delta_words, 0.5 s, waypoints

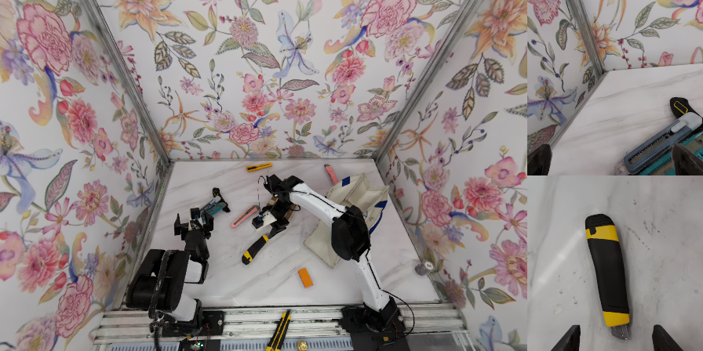R 15 820 387, -45 82 -35, -61 0 79, 58. L -278 778 435, -37 10 92, 91 24 34, 96. Camera 899, 1 77 63, 100 -1 0

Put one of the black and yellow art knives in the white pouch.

R left 6 down 51 near 8 cw 1 close 1
